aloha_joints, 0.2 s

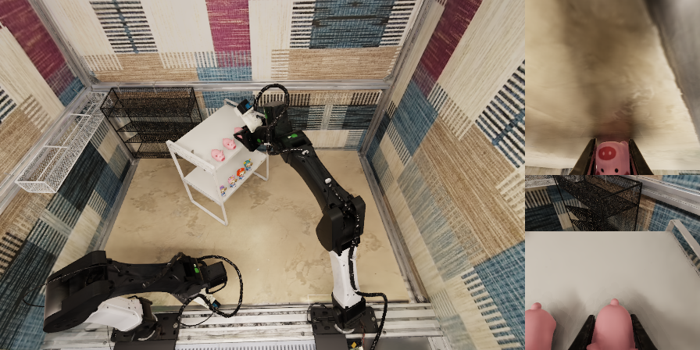R joints 25 119 126 -31 -25 -12, 512 5 346, 57 72 -39, 79 -62 0, 32. L joints -65 83 33 -50 -23 58, 120 197 15, 26 31 -91, -82 57 -4, 26. Camera -117 -60 898, 63 -1 -78, -3 -100 -1
[-1.139, 1.445, 0.570, -0.876, -0.396, 1.004, 0.28, 0.440, 2.080, 2.194, -0.544, -0.429, -0.205, 0.34]

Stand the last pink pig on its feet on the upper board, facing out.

[-1.138, 1.445, 0.570, -0.876, -0.396, 1.005, 0.20, 0.442, 2.069, 2.190, -0.550, -0.428, -0.204, 0.54]
